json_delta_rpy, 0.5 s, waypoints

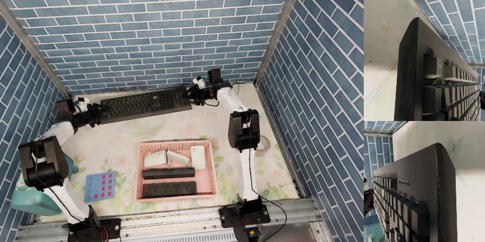R 543 -111 141, 25 85 -46, -2 -47 -88, 33. L 501 279 137, 63 -65 -44, 15 -45 88, 41. Camera -119 -46 904, 57 -4 -82, -9 -100 -1

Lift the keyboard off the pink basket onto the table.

{"right": {"position": {"x": 28.4, "y": 11.3, "z": -45.5}, "rotation": {"roll": -0.3, "pitch": -3.7, "yaw": 0.0}, "grip": 0.20}, "left": {"position": {"x": 28.9, "y": 11.8, "z": -45.2}, "rotation": {"roll": 1.8, "pitch": -4.5, "yaw": -1.0}, "grip": 0.20}}
